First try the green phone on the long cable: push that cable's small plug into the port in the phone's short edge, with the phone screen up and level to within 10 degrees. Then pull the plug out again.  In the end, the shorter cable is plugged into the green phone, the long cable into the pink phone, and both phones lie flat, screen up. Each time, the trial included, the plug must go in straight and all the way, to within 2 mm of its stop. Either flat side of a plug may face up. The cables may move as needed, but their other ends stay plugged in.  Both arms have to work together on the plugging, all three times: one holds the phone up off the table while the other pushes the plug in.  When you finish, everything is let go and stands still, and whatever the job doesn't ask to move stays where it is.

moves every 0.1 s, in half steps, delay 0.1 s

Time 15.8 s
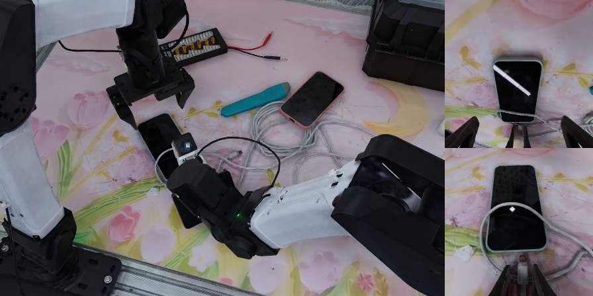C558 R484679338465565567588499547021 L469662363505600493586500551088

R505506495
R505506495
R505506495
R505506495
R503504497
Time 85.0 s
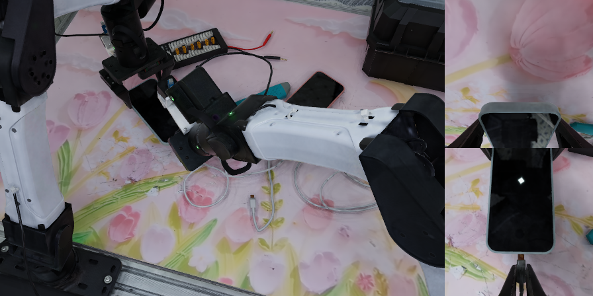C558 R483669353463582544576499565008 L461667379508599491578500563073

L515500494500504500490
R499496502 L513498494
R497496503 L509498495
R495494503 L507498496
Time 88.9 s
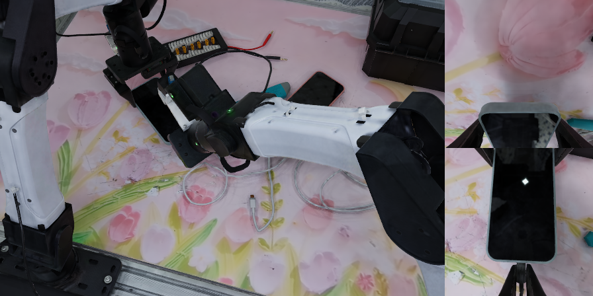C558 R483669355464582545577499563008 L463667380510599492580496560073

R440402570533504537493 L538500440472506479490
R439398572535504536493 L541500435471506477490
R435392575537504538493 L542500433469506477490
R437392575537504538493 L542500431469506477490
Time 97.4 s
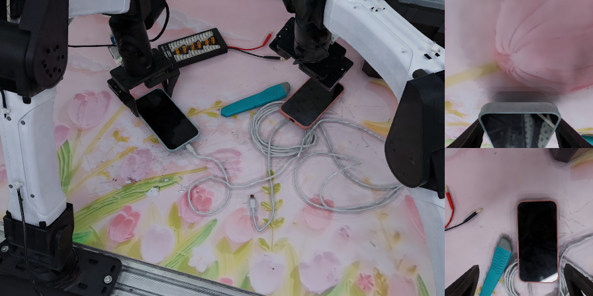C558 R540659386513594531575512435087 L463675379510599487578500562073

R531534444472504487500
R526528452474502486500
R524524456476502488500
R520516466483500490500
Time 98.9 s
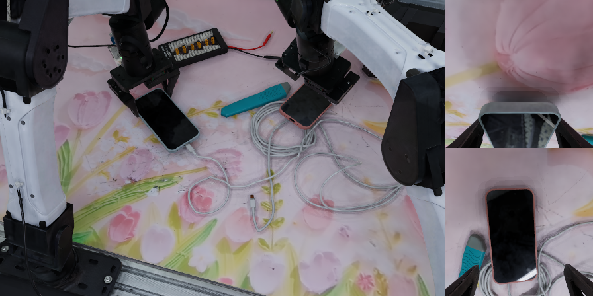C558 R544664379519597518574498433087 L463675379510599487578500562073

R499494502
hold
hold
hold
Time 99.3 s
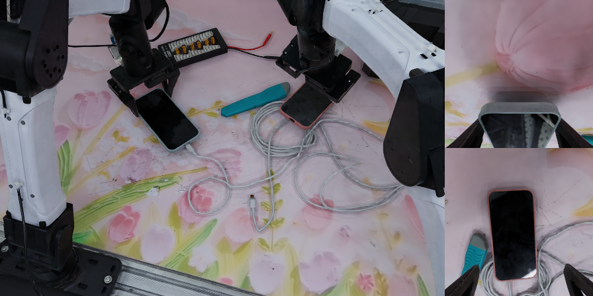C558 R544663379519596519574499433087 L463675379510599487578500562073

hold
L500508500
L500516500
L500524500
L500528500
L499524498
L499518496
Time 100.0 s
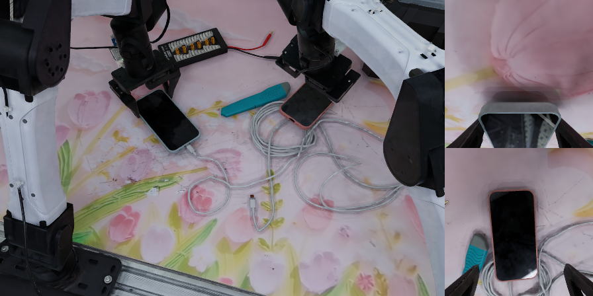C558 R544663379519596519574499433087 L463677380510599488578500562073

L498514494500500500516
L498512494500500500516
L498512492500500500514
L496512493
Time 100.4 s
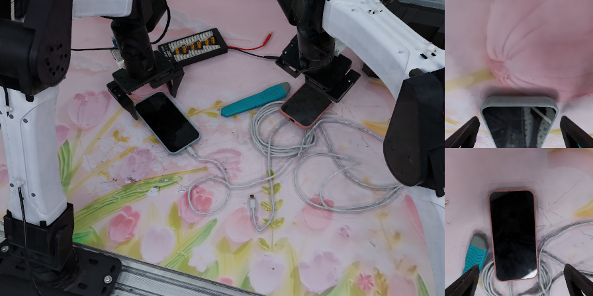C558 R544663379519596519574499433087 L463677380510599488578500562087

L497508495
L498504501
hold
hold
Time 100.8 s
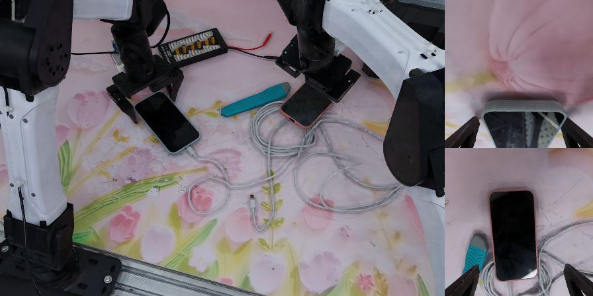C558 R544663379519596519574499433087 L463679379510599487579500562087

L500466500
L500432500
L508412490507502504500
L516398483516506506500
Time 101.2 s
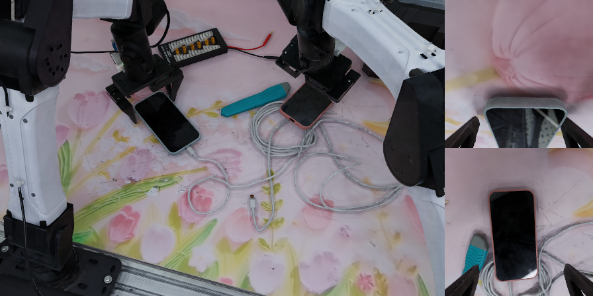C558 R544663379519596519574499433087 L463676379510599487579500562087

L529412461526514514488
L540436442532518520488
L542460431536518526485
L540466442542516526491
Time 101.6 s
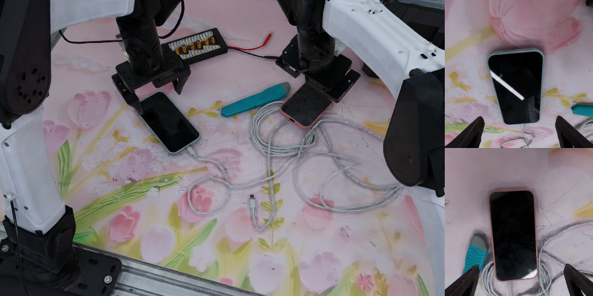C558 R544663379519596519574499433087 L469664371505600498585497553075

L541464458550514524486
L540460464554514523491
L541460466555514520487
L540460464555512520491
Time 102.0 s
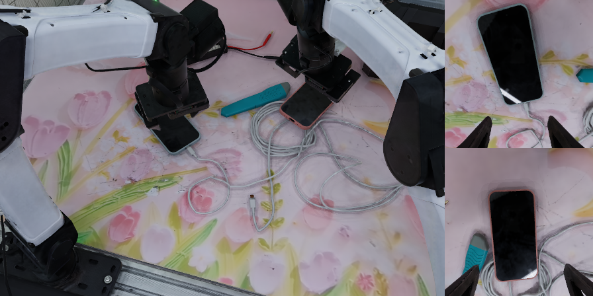C558 R544663379519596519574499433087 L479660358494598520593498536056

L538466465555512520486
L538470465557510520491
L538478463554508517492
L542484462553506511500
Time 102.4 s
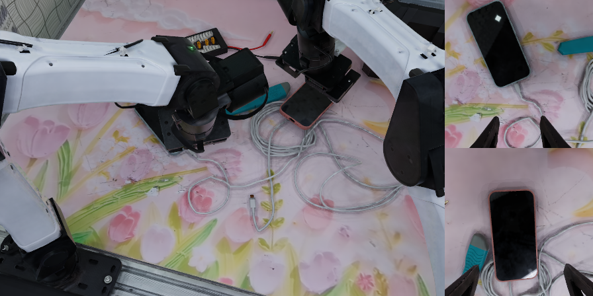C558 R544663379519596519574499433087 L486658349489591539597501524042

L537488469547504504500
L537502467544502503500
L538512465544504503500
L545516459546504502500
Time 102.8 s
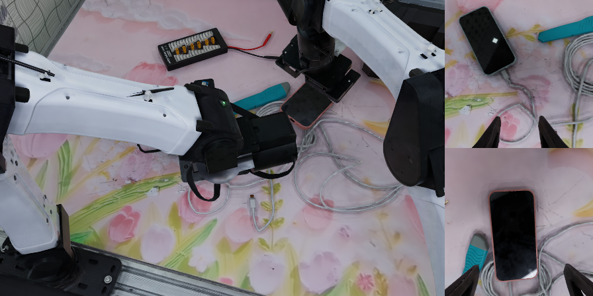C558 R544663379519596519574499433087 L495659338490581558599501515040

L548518454546506500495
L550516456545506498495
L552510461542506495500
L544496478535504491500
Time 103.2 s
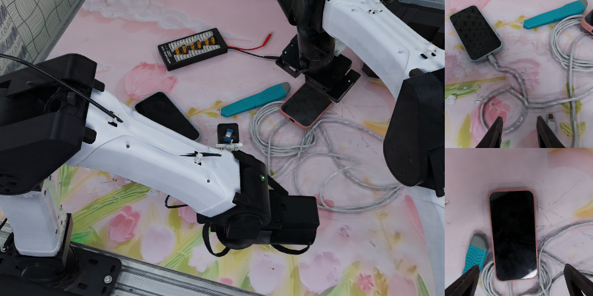C558 R544663379519596519574499433087 L502666328492569572600504507036

L537492482531504492500
L531488485529504494500
L533492483528504497500
L526494483525506500500
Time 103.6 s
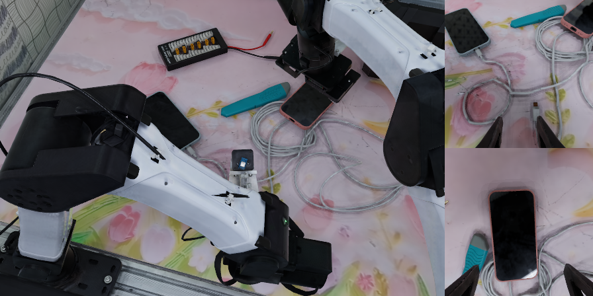C558 R544663379519596519574499433087 L506668324496563578600500505036

L520490489523504500500
L514488492519504501500
L513488494519504501500
L512488493517504502500
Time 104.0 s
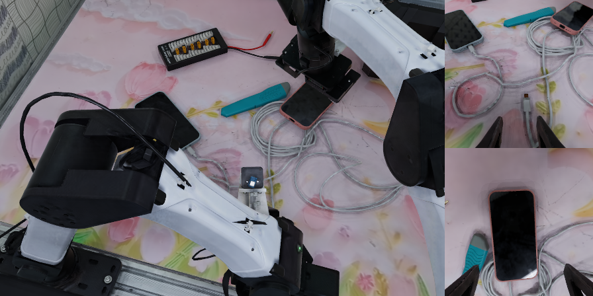C558 R544663379519596519574499433087 L509670321498558581600499503036

L512490493518504504500
L512490493518506504500
L508488498516504504500
L504486501513504503500
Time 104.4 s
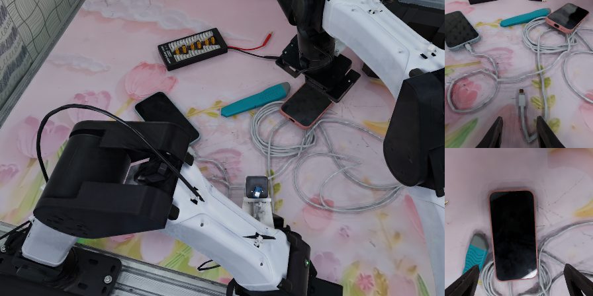C558 R544663379519596519574499433087 L511671319499555583600499502036

L503484503511502503500
L503484503511504503500
L503484503511504503500
L503484503511504503500
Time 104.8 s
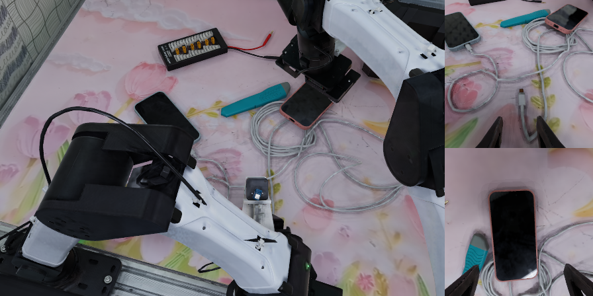C558 R544663379519596519574499433087 L511670319499554584600499502036

L503488503509502504500
L501492502507502502500
L499496502
hold
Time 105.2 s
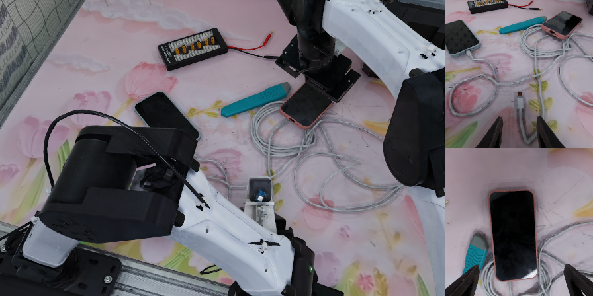C558 R544663379519596519574499433087 L512669319500551586600500500036

hold
hold
hold
R509522518495496512500 L499514511498498501495
R518540535491494521500 L499524521498496501495
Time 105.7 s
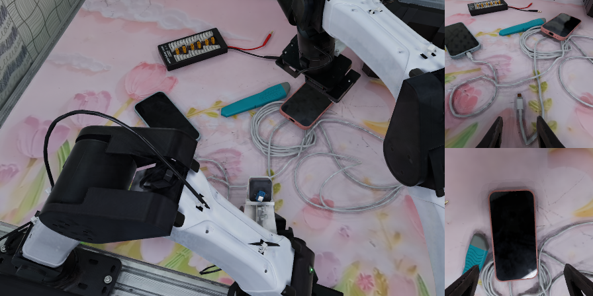C558 R544663379518597519574499433087 L512668320500550587600500500034

R520548542490492523500 L500530525
R517560541489490522500 L502536531498494501500
R503560526489488520500 L506538529
R494552518490488517500 L507536527
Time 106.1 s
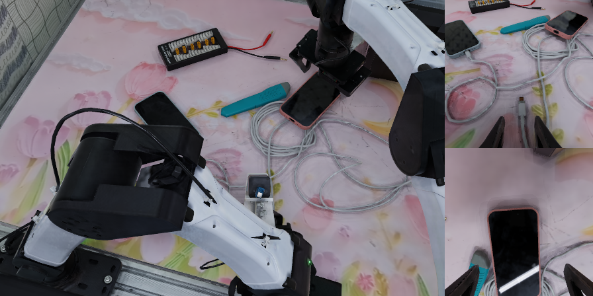C558 R549668385508598516574505432087 L511672323497550586600501502031

R487536512493490512500 L507528519499498498500
R490532509496492507500 L506524515
R493532504495494505500 L507522512
R497536503497496503500 L507520512
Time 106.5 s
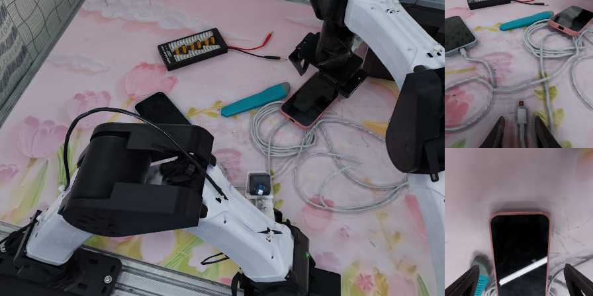C558 R548672387502599514576508435087 L512676325497550586600501503031

R497542503 L503520512
R499546502 L503520510
R499546504 L501520510
R500542506 L503518510
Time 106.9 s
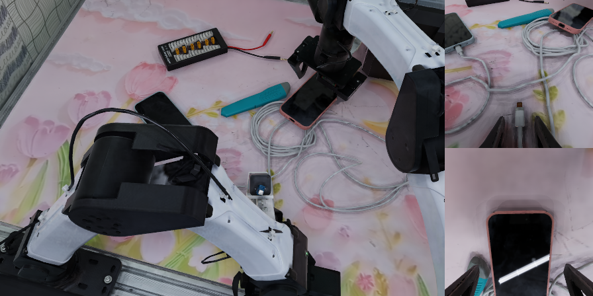C558 R548674387501599513576508436087 L512677326497551586600501503031

R501540502 L502514508
R500538500494498500500 L502510508
R502534499494498500500 L502508506
R502530499 L500508506
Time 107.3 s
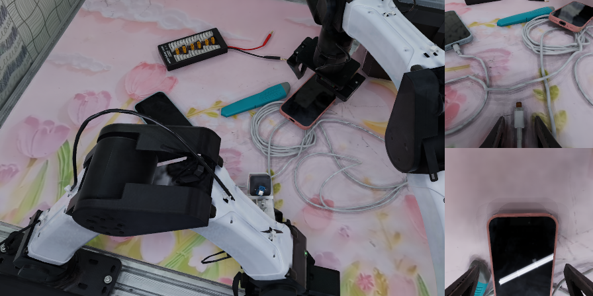C558 R548675387501599513576508436087 L512678326497551586600501503031

R501524502 L500508506
R499514504 L500508506
R499508504 L501508502
R499502504 L500508500
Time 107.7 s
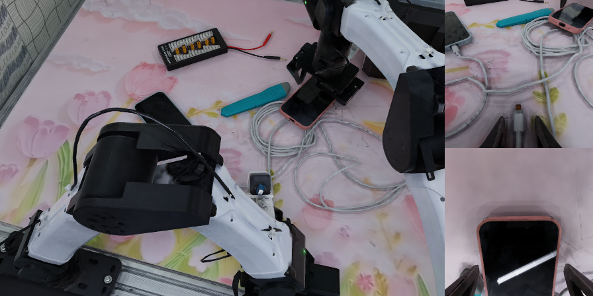C558 R548678387501599511577506436087 L512678327497550587600500503031

R499500502 L499508498
L499508498
L498506499
L499506498
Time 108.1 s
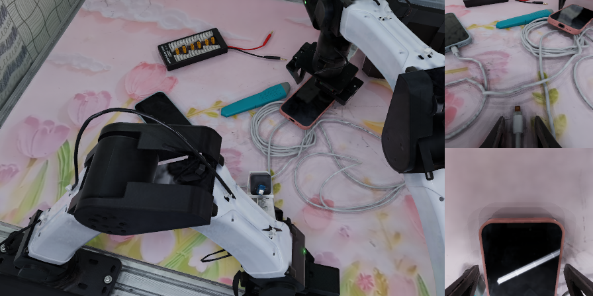C558 R548679387501599511577507436087 L513678327497549587600500503031

L497506497
L497506497
L497506497
L498506499
L499506498
R500504500 L497506497
R500504500500500500460 L497506497496498499469
R500504500500500500460 L498506499496498499469
R499502498500500500460 L499506496496498499488
R500502500500500500460 L501506496496498499492
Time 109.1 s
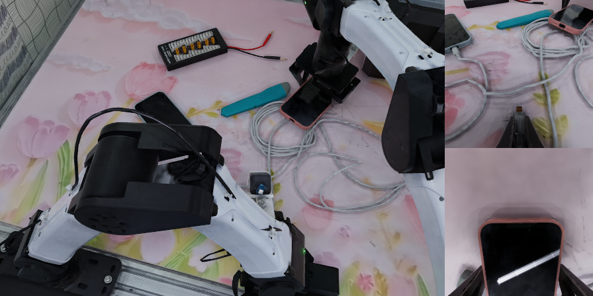C558 R548679387501599511577506436073 L512678327497549587600501503009

R499502498500500500460 L501506496496498499492
L501506496496498499492
R500484494 L501482496
R503464487504502499490 L501460496
R504444482 L499446496495510497492
R505426480506502500490 L497432497497522497492
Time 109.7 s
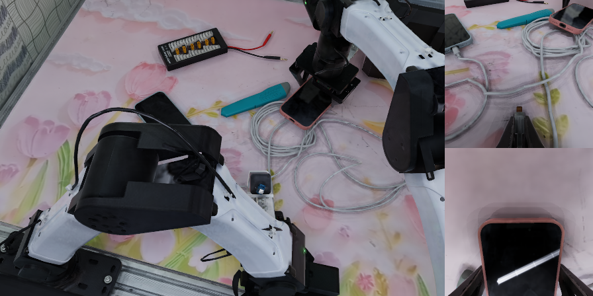C558 R548679386501599511577507436073 L512678327496551586600502503009

R507408481508504500490 L500422500500536494492
R507388480511504501490 L513422501504546491492
R506376482515506502490 L520428499503554489492
R506376482515506502490 L527430499505558488492
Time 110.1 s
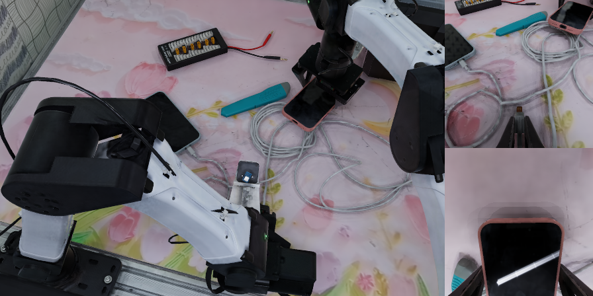C558 R549674384501599511577507436073 L507672328509553584599503487009

R505388474513506501490 L532430498505558486492
R504402468512506499490 L539426498506558484492
R497414451505512497490 L538426496506558482492
R490418440502516493490 L536424496506558482492
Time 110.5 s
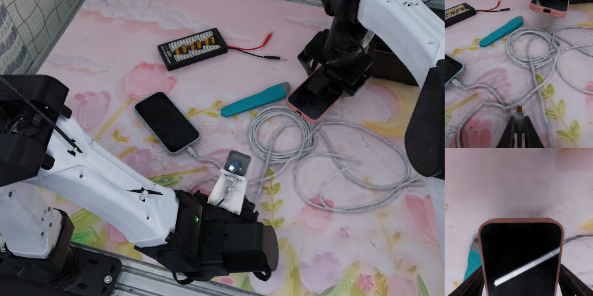C558 R550664380501599514575509434073 L505666328535555576590502457009

R479426429500522492490 L534422495506558482492
R474436412497526490490 L533420493506560482492
R478444402497528490490 L528422490504560482492
R480448402499530490490 L526424489504562484492
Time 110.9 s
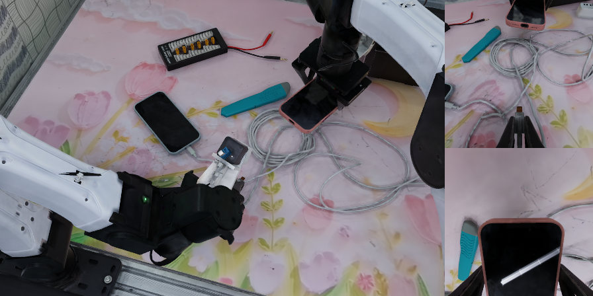C558 R545660370505599510570504429073 L505660329553554566578499438009

R493450434504524493490 L525438487505548486492
R493450442507524494490 L527446485505544486492
R496454447509522494490 L524454483503542489492
R495456443508522492490 L520452490503538487492
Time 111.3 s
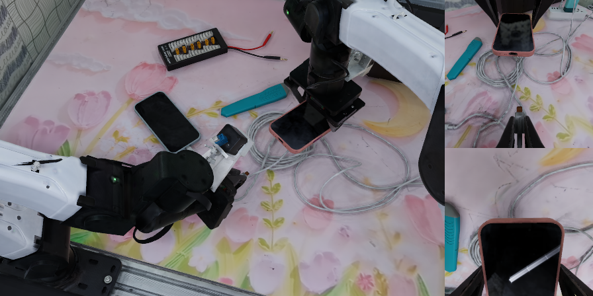C558 R542659358509599505561498421073 L506656329568554550561497421009

R494454460509516495490 L518452491504530484492
R494454471511514495490 L523460492505520486492
R501458473509514495490 L525466493503512489492
R502460468509512495490 L527464501505506486492
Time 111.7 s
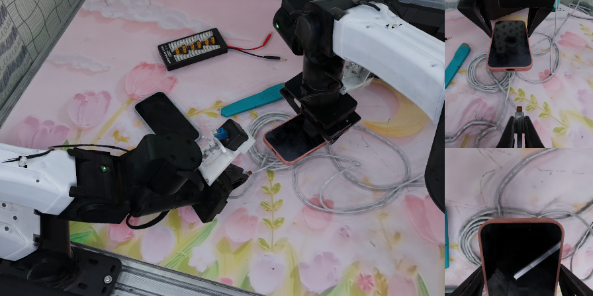C558 R540659353511599504557497418073 L507654328573554542552496415009

R500460471509510495490 L527458507504502484492
R501458473509510495490 L530448511506500482492
R503458479510508497490 L532440512507500480492
R502458477509508495490 L535436515506500478492
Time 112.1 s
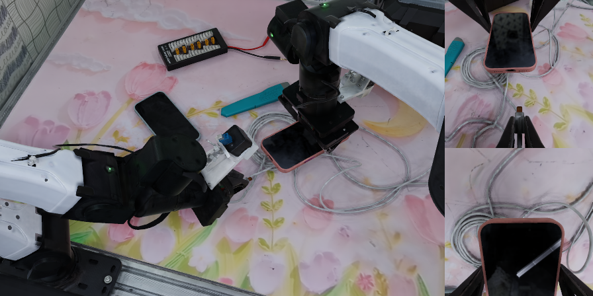C558 R539659349513599504554496416073 L507657327572557540550497414009

R504460476509508495490 L538432517506498476492
R503460481509506495490 L535432515508498475492
R507460486508504498490 L532432512508498475492
R508460492508504498490 L530434511508498477492
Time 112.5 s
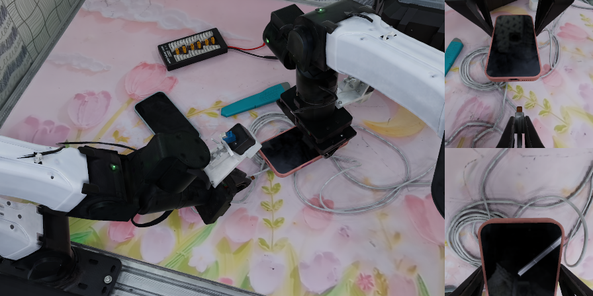C558 R538659346513599504552496415073 L508657328572557539550497413009

R508460492508504498490 L528436511506498478492
R510460491508502498490 L528436511506498478492
R511460493508502498490 L523442510507498480492
R508464492507502496490 L516458506504498484492
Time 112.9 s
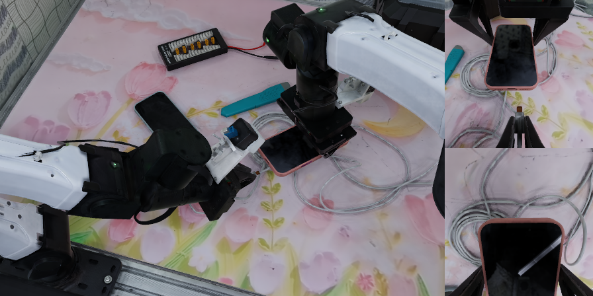C558 R538657347513599505551497414073 L511653329575553540550495413009

R508480492 L507476504502498491492
R504496493 L501492502
R501504498
R502504499
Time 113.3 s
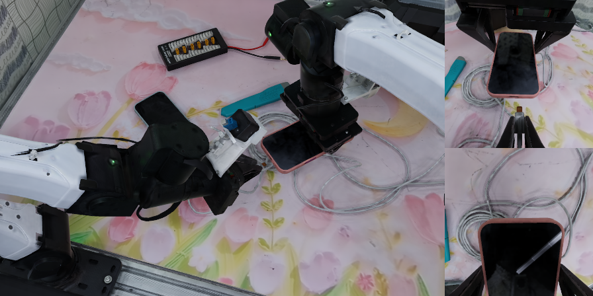C558 R539653346515599508550499414073 L512649330577548541550494413009

R500504500
R498504501 L498504499
R499504502 L498504499
R499504502 L498504499
R499504502 L498504501
R499504502 L498504499
R498504501 L499504498
R499504502 L499504498
R498504501 L498504501
R499504502 L498504501
R499504502
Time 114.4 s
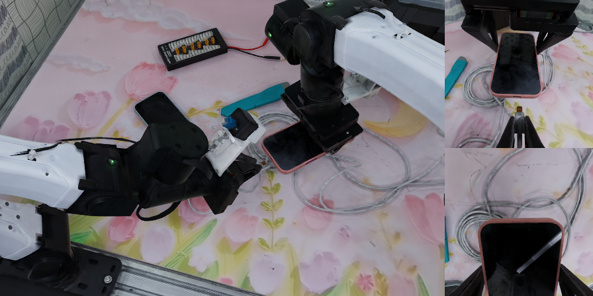C558 R539653345515599507550499413073 L512649330577548542550494414009

R498504501
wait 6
R494500500501496502490 L502504499
R489500497499492502490 L502508499
R484500494498490501490 L502512499
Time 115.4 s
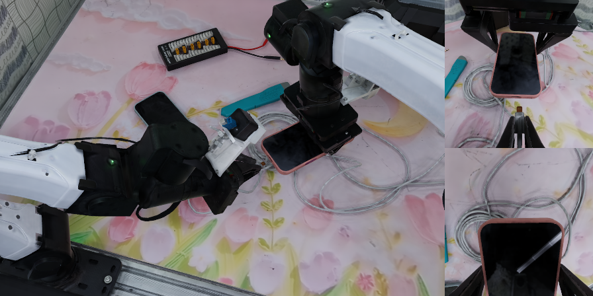C558 R539653345515599507550499414073 L512649330577548542550494414009

R486500493498490501490 L500512500
R490500494498492501490 L500508500
R496498499 L499506498
R500496500 L499508498
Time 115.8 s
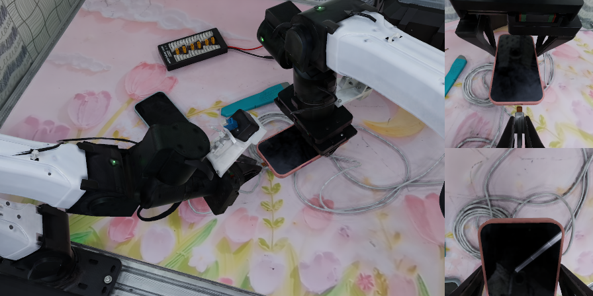C558 R537654344515599507554498416073 L512650330577549542551494414009

L499508498
L498508501
L498510499
L498508499
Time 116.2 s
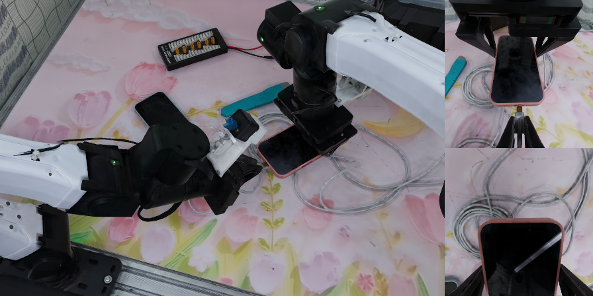C558 R537654345515599507554498416073 L512650330577548542550494414009

L499506498
hold
hold
hold
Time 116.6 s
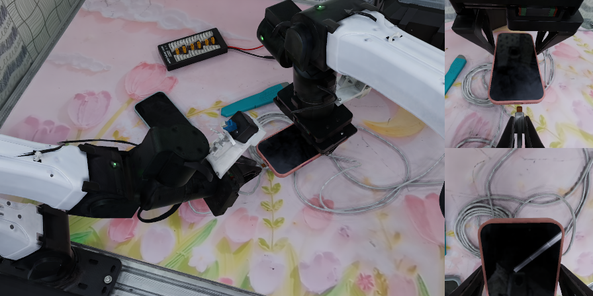C558 R537653345515599508555498417073 L512651330577548542551494414009

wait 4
R493500498
R488500495500498500490
R490500494
R485500492500496500490
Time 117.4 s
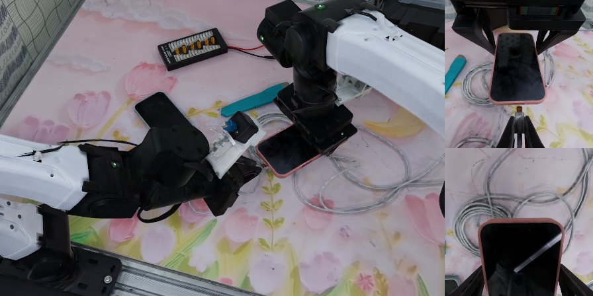C558 R536653344515599507555498417073 L512651330577548542551494414009

R481502491500494500490
R483502492
R488502493
R488502493
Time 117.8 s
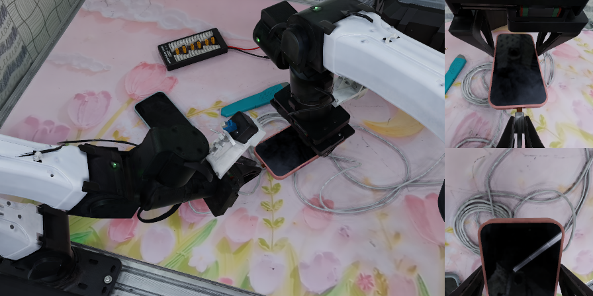C558 R535653344515599508556498417073 L512651330577548542550494414009

R488502495
R488502493
R488502493
R490502494
R490502494
R493502496
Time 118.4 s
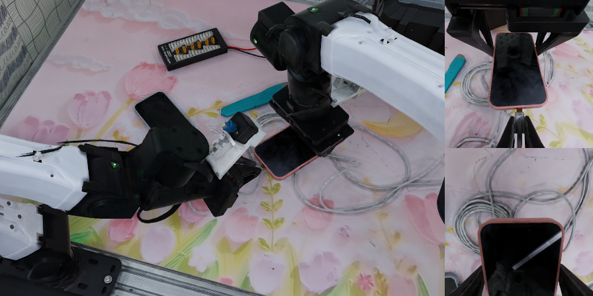C558 R535653344516598509557498418073 L512651330577548541550494414009

R493502496
R493502496
R493502496
R493502496
R493502496
R493502496
R493504498498502507490 L506488509503498497492
R491506498498504509490 L514480515505498495492
R489506497499504511490 L514478515504498493492
R487504497497504511490 L516474514506498492492
R476500496497504513490 L519462518507496488492
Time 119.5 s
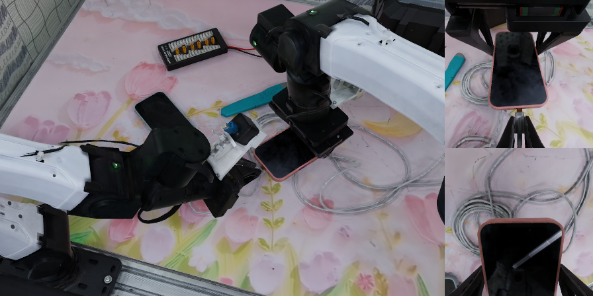C558 R535654344516598509557498418073 L512652330577549541550494414009

R469498492496504518490 L525452522508494483492
R469498494496502518490 L525452522508494483492
R463498491497502519490 L527444524507494481492
R456498489496502522490 L530440525509494479492
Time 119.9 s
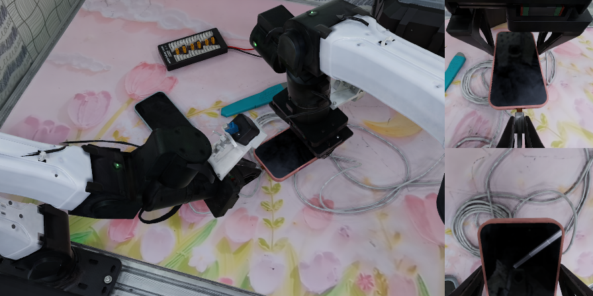C558 R535654344516598508556498417073 L512652330576550542551495414009

R451500488496500522490 L532436527508494477492
R444500486494500524490 L534430528510494475492
R440500485493500527490 L537424529509494473492
R435498482493498529490 L539418531511492470492
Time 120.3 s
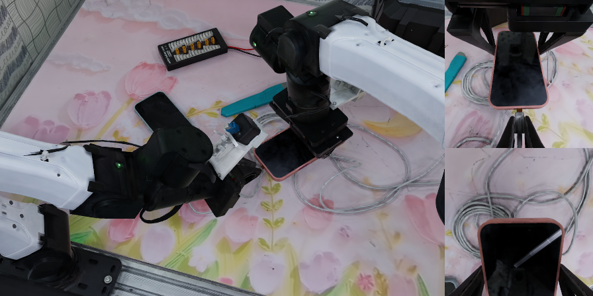C558 R535655344517598509555498416073 L512653330576550542551495414009

R433496483493498529490 L539416529510494468492
R435494482494498531490 L539414529510494468492
R435494480494496531490 L538414527510494468492
R435494480493496529490 L538414527510494468492
